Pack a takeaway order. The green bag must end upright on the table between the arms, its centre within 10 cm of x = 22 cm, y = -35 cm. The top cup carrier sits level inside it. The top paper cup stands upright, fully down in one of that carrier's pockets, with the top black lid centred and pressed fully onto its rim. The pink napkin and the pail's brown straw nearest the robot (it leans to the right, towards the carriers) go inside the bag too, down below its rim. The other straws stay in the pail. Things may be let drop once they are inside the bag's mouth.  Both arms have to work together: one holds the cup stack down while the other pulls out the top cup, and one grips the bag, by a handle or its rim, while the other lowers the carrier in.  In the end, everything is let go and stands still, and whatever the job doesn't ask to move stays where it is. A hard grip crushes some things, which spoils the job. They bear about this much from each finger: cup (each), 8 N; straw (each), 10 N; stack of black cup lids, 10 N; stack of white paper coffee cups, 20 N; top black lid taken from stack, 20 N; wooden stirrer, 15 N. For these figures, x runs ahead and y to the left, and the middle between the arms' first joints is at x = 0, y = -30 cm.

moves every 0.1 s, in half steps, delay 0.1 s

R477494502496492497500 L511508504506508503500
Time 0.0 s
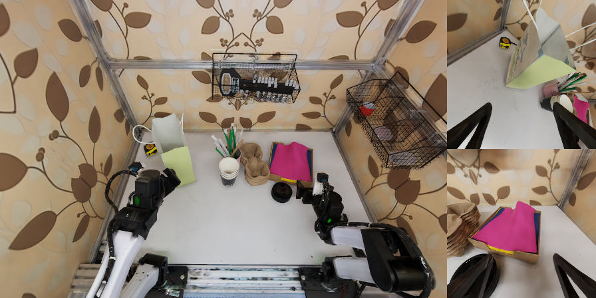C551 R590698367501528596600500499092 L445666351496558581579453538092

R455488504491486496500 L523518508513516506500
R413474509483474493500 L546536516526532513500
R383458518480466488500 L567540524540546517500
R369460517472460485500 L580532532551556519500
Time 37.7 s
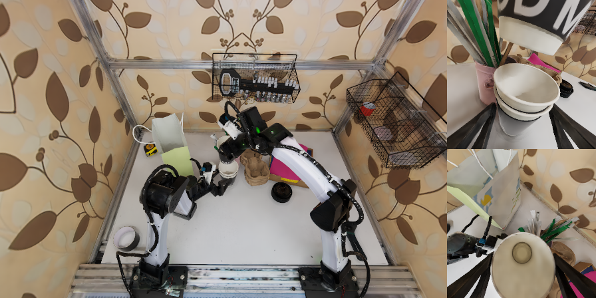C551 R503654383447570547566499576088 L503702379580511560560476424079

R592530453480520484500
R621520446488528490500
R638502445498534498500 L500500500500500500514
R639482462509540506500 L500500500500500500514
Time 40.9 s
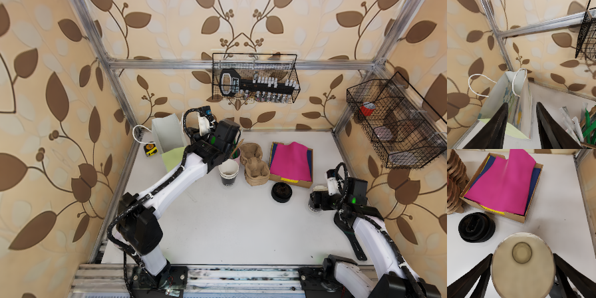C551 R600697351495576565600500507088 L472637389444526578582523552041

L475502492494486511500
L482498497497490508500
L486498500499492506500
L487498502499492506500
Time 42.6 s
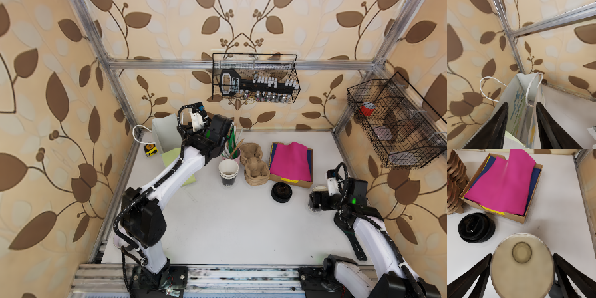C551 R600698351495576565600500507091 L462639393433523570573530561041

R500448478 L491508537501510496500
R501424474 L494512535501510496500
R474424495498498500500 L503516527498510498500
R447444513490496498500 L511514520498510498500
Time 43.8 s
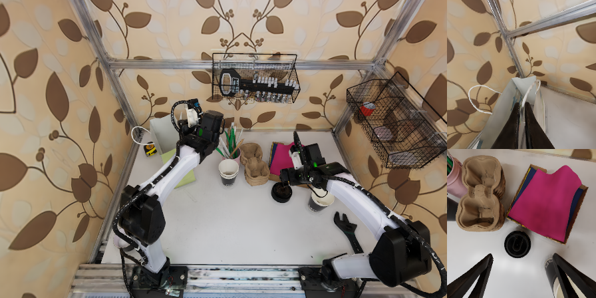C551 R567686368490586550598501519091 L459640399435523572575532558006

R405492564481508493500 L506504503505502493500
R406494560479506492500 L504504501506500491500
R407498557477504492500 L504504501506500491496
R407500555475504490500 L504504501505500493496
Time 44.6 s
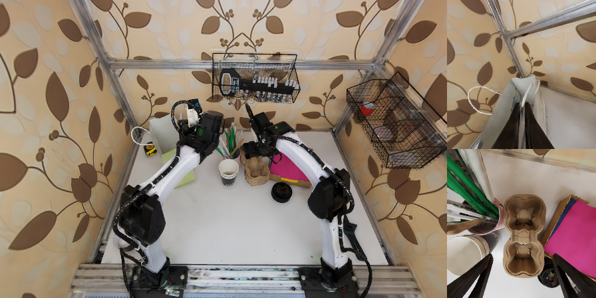C551 R534683393490592537598503520091 L459640399434523572575533558006

R509512473488504490500 L504504503503500492496
R505508481491504492500 L504504503503502492496
R502506486495504495500 L506504503503502494496
R500504490497504495500 L506504503503502494496
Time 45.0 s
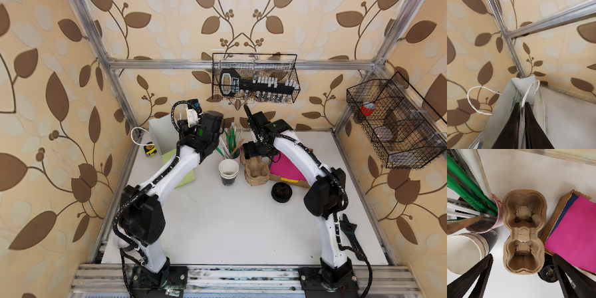C551 R535684391492594532598502519091 L459639398434523572574532558006

R499502494 L506504503503502494496
L506504503503502494496
L504504503503502494496
R502502502 L504504503503502494496
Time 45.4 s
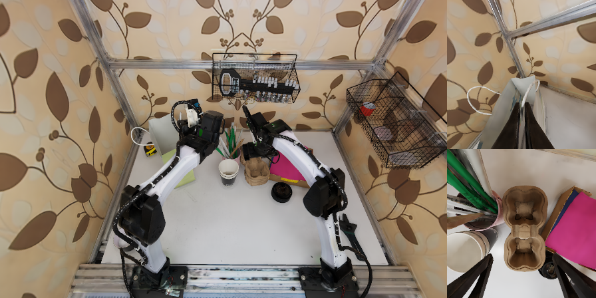C551 R534684390494595531598501518091 L459639398434523572574532558006

R502504502 L504504503503502494496
L506504503503502494496
L506504503503502494496
L504504503503502494496
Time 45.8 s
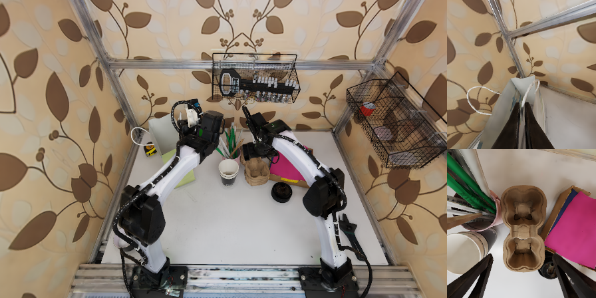C551 R535684390495595531598500518091 L459639398434523572574532559006

R499512508 L505490505501502494496
R500524512 L507474507499502496496
R500544522 L505466485497512495496
R501560527 L502460464496522499496
R501562527 L492466421496536501496
R500554524 L487468392495548503497
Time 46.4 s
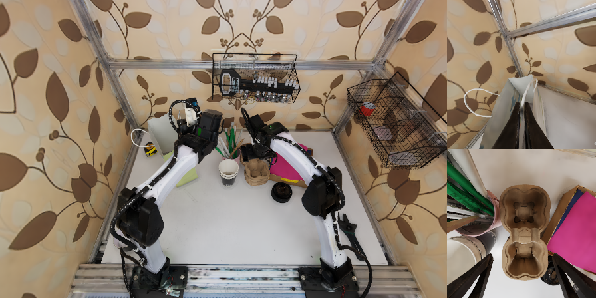C551 R534690392495595531598500518091 L458637396438525574578528556005

R502542525 L489474378494556511497
R504536523 L495482379491560519497
R504534521 L498486388489560527497
R505536519 L499488390489558528497
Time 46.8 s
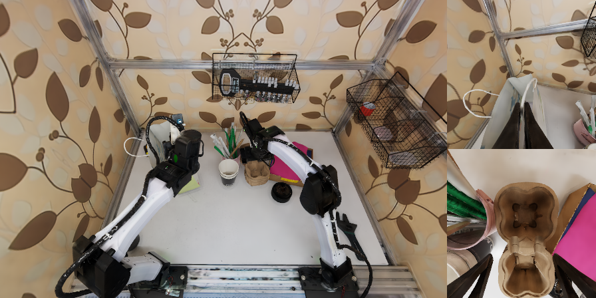C551 R533696394495595531599500517091 L456635376461525589592517535005

R504528513 L506490396490558531497
R505522509 L510490398492558531497
R507514505 L517488404496558532497
R507512505 L523490407498560532497
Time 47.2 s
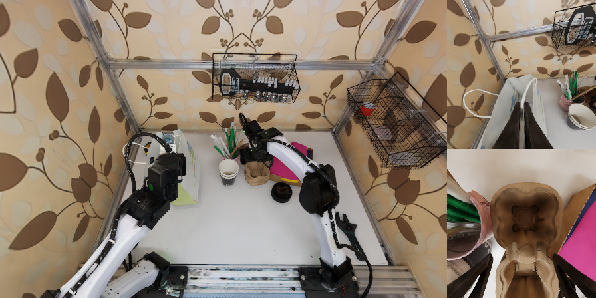C551 R533698396495595532599500517091 L456634360487526596598517509005

R508512503 L530494412500560533497
R508512503 L533498415501560531497
R506510501498496500483 L537496415503560531497
R502506500498496500483 L537498417505558529497
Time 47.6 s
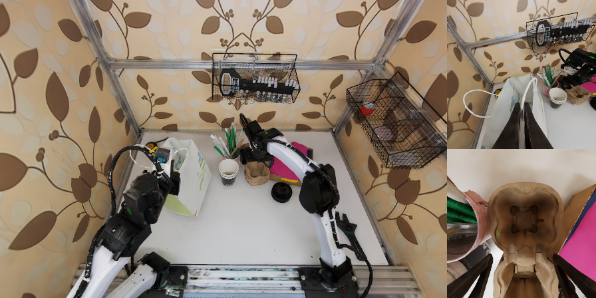C551 R534699396495595532598499518087 L461633346515524596597517481005

R498504500498498500475 L533498415507558530497
R496502497498498502483 L530494412512558526497
R499504496498498500490 L530492410514558525497
R499504496498500500491 L535490407516560523497
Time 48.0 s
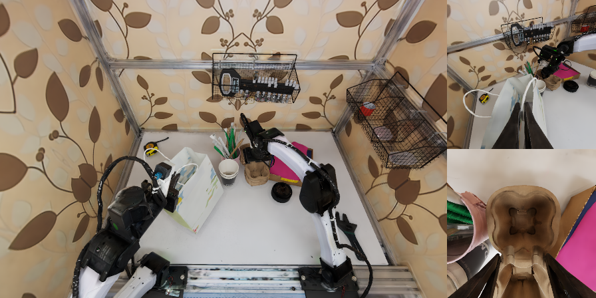C551 R534699397495594532598499518067 L466634335539526588588517455005

R500488498498500500491 L540486401519564522497
R504474499 L541482398520566522497
R506448499 L542482392519568518497
R511426498 L549482385522572516497
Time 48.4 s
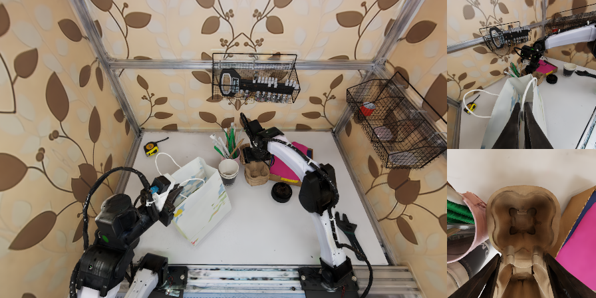C551 R534698397494595531598500519067 L470635325558527577575517437005

R522400492504498501490 L561482383526578515497
R534392482506496501490 L576484383526584513497
R549384462510492502490 L580490403526586513497
R559360452517488505490 L572492425527574511497
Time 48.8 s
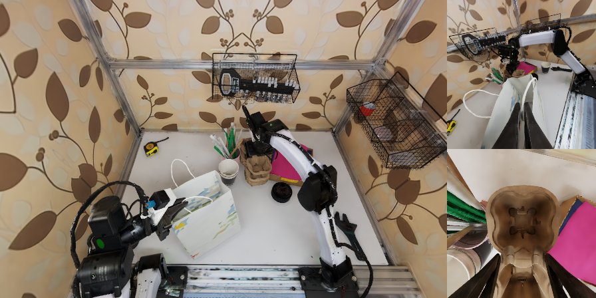C551 R536689397494595531598500520067 L477634313578526556554517417005

R563330444527486509490 L568494459529564509497
R560318446533484510490 L561496499529548507497
R557332443533480510490 L562496539528538505497
R554356436529478509490 L571498557528538505497
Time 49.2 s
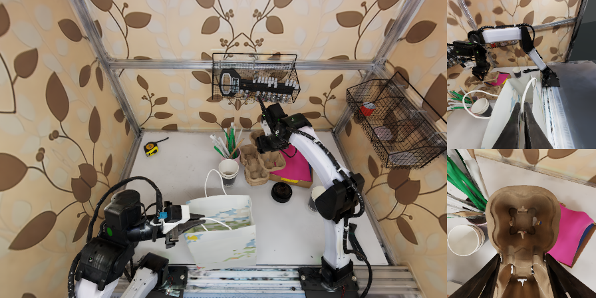C551 R545668390489591540596500526067 L489635303595525519515517403005

R552372426527474511490 L578502563528542503497
R549374419527472511490 L581504559535546500497
R545374408530468513490 L567504548537538498497
R542374402534466516490 L552506538537532498497
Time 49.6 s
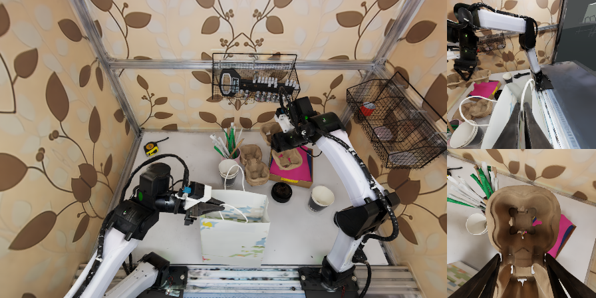C551 R554651380480585549593501537067 L502635312597523496493514401005

R539380395534462516490 L527506519535518500497
R535380394533460518490 L510506510534510502497
R524400409530464515490 L501506504532502502497
R514424421522468512490 L499506506532500504497
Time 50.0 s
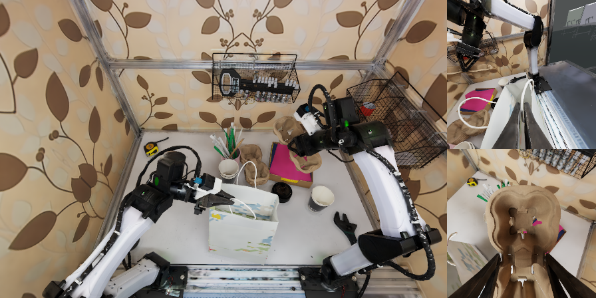C551 R563635366466575557586501550067 L508635315597521485482516403005

R500452445515476509490 L497506508530498503497
R492470464509484506490 L496506509530496503497
R492474476507490505490 L496504509528496503497
R496474479507494505490 L498504510526496503497
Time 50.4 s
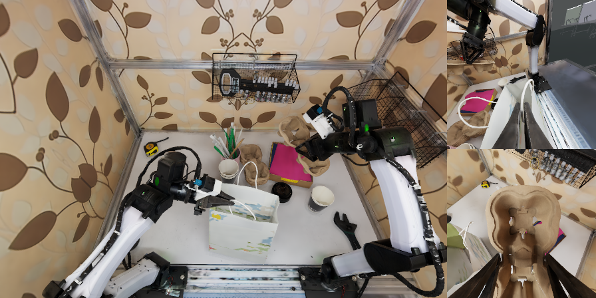C551 R564630360458571556581501559067 L508636314596522484480518404004

R497474481509496506490 L500504514524496502497
R499472484509498504490 L500504512522496502497
R499474486509500504490 L498502510518498501497
R500478490508500503490 L499498504512500500497
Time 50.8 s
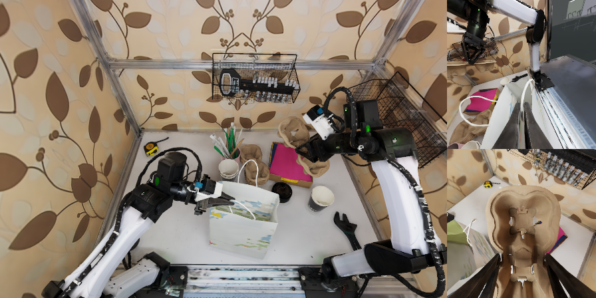C551 R564629359456571556580501560067 L508636315596524487481524405004

R499486496 L500498502506500499497
R498492502 L500494498
R499496504 L499494494
R499496504 L501494496
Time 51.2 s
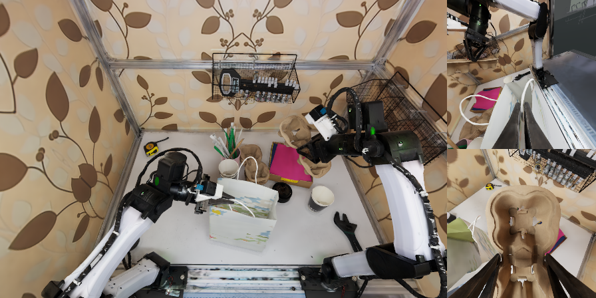C551 R564627357455569557579501561067 L508637316596526490482529406004

R499498504 L501494496
R499498504 L501496496
R499500504 L501494496
R499500504 L500496498
R499502504 L500496498
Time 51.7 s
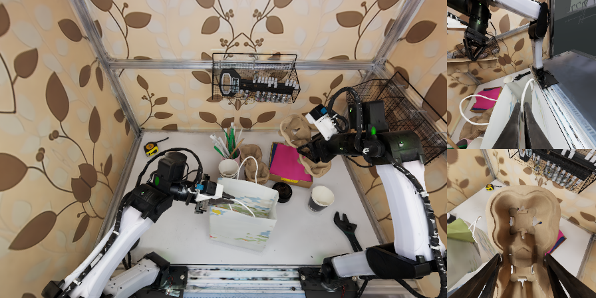C551 R564626357455568558579500561067 L508637316596526490482529406004

L501498496
L501498496
L499498496
L499498496
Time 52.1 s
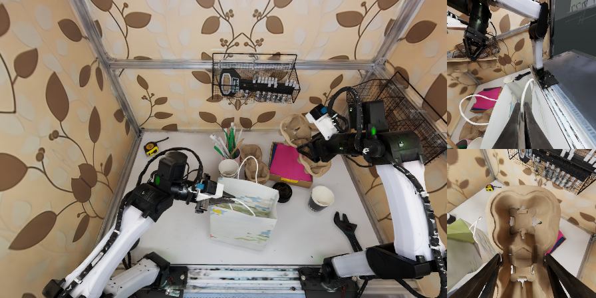C551 R564626358455568558579500561067 L508637316596526490482529406004

R502504502 L499498496
R486504487498494500490 L497500495500508498497
R470504472500490500490 L494500497503512496497
R443504443498478500490 L492502497505518495497
R419502417500468498490 L491500492507520495497
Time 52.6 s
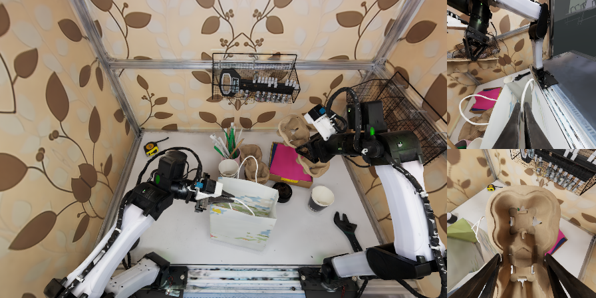C551 R561627356453568556577501563067 L507637317596525488481528406004

R412498403500466498490 L490500490509522494497
R414504401500468498490 L488500486509522494497
R422512415499474496490 L490504486507518493497
R425520430497478495490 L493508484507516495497
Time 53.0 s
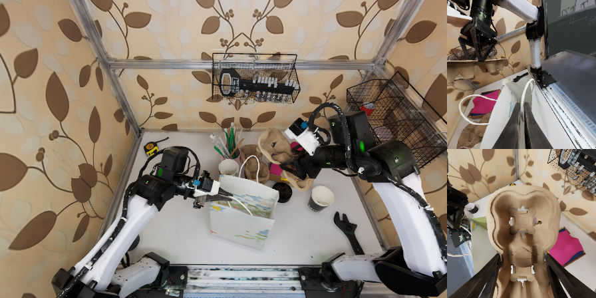C551 R545626341441567545561500579067 L506638319595524482475531408004

R429522453497486495490 L495512483505512497497
R431524467499492496490 L497514485503508496497
R430528482499496494490 L498512487500506498497
R426534491499496494490 L498510489
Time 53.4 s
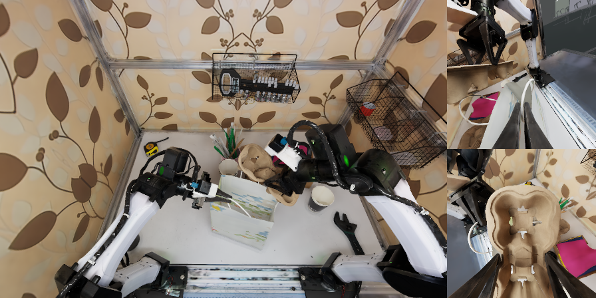C551 R532628330437569536550501587067 L506639318595523479472534410004

R439534499499500494490 L497510491
R453530502 L499510492
R475516506 L499508492
R490508508 L499508492
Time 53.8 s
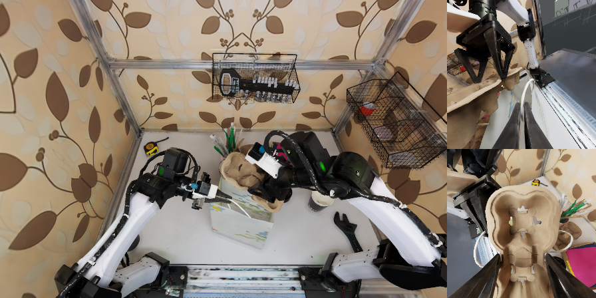C551 R522632328437571532546502589067 L506640317595523478471535411004

R498506510 L499508494
R501508508 L499506494
R501510506 L499506496
R501510504 L499504496
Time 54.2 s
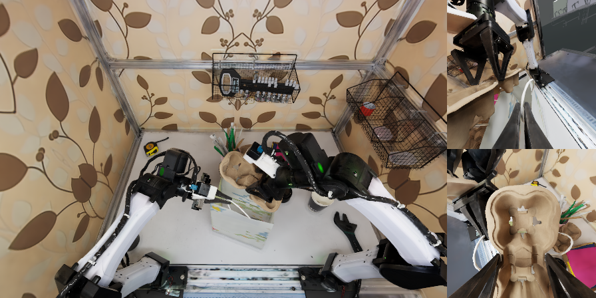C551 R521632328437570533548502588067 L506640317595522477471536411004

R502510502 L498506498
R500506500 L500504498
L500504500
L500504500
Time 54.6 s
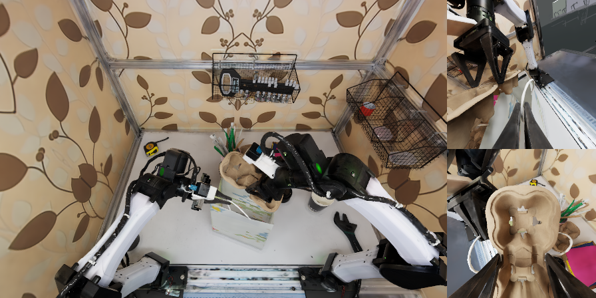C551 R521633329438571534549501587067 L506640317595522477470536412004

hold
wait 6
R496518499499496496490
R494534499495494493490
R488558500494492487490
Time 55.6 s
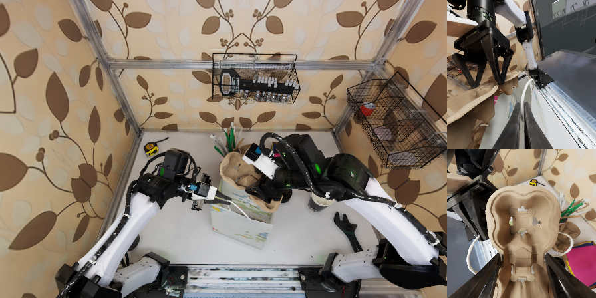C551 R521635329439571534549500587067 L506640317595522477470536411004

R484568499495490485490
R482574499495488485490
R484572499495488485490
R488564498496488489490
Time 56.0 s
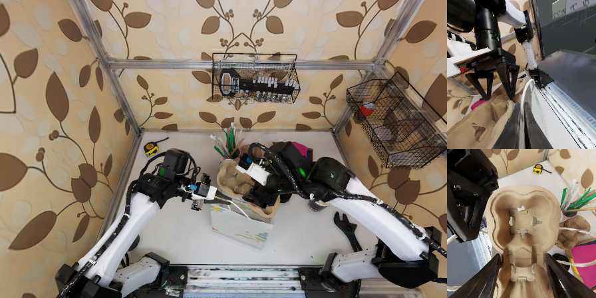C551 R519647328445578528547501589067 L506640317595521476470536411004

R491558494497488491490
R495556491497486491490
R496550489499486492490
R495528491501488496490
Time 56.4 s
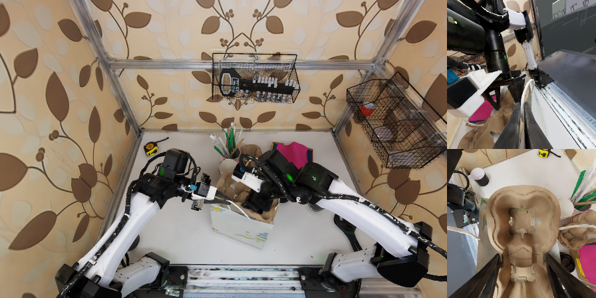C551 R519658328449583524544501590067 L506640317595521476470535411004

R500530490497490493490
R504540489494490489490
R504538491494490489490
R501534492493492484490
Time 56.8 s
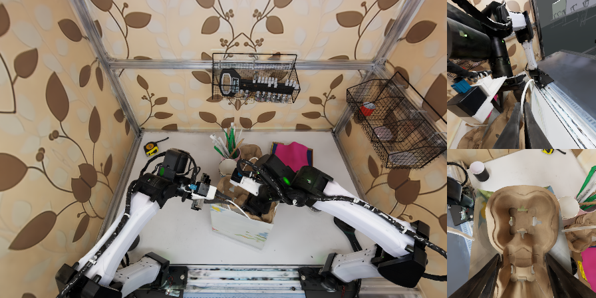C551 R518662327451584522541500591067 L505640317595521476470535411004

R501528492493494484490
R501524492491494482490
R505512493495494485490
R507504495495496485490
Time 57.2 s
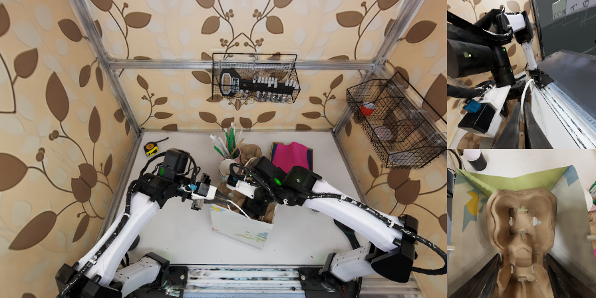C551 R518668327456588518539501592067 L505640317595521476470535411004

R509506494495496481490
R509508494493496481490
R512506492495496485490
R514502492496498489490
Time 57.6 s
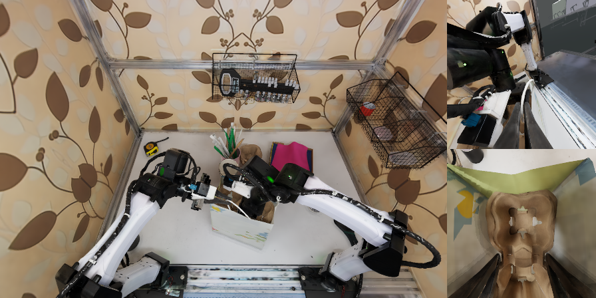C551 R517669327462591515539501592067 L505640317595521476470535411004

R514496492499498492514
R511494494499496494511
R509492495499498496507
R507494493
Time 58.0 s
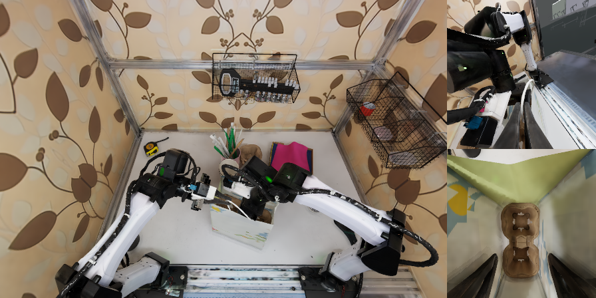C551 R518670327464592515539500592076 L505640316595521476470535411004

R507496495
R505500495
R503502496
hold
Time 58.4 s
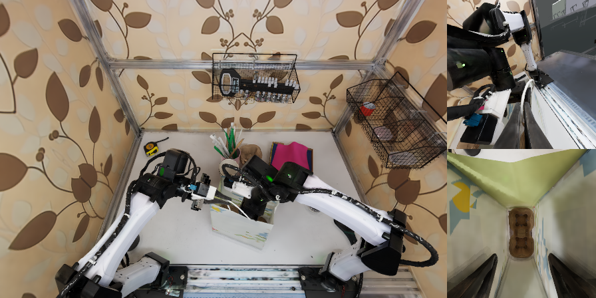C551 R518669326465593515539500592077 L505640316595521476470535411004

hold
hold
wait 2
R502478498501498504500
R509460497505498509500
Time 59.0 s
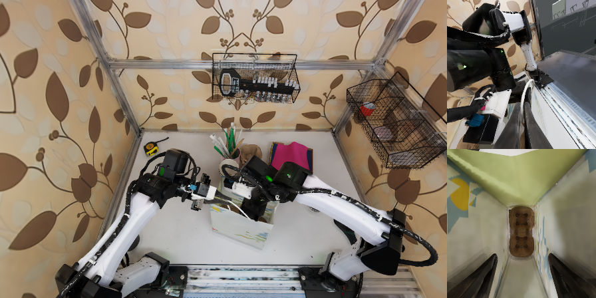C551 R519669326466593514538500592077 L505640316595521476470535411004

R517424495507500518500
R528396491510500524500
R537368486511500528500
R543358485513502531500
